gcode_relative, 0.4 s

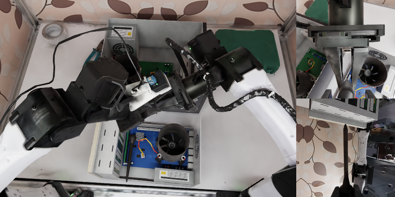R 226 -6 298, -32 86 -39, -92 -38 -8, 15. L 212 11 349, 34 -63 -70, -92 -37 -11, 38. Camera -3 1 857, 41 2 -91, 0 -100 -2

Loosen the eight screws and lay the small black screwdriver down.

T1 G91 G1 X0.0 Y0.0 Z0.0 A0.0 B0.0 C0.0 S0.0
T2 G91 G1 X1.8 Y-2.3 Z-10.2 A-0.1 B-0.1 C-0.1 S38.6
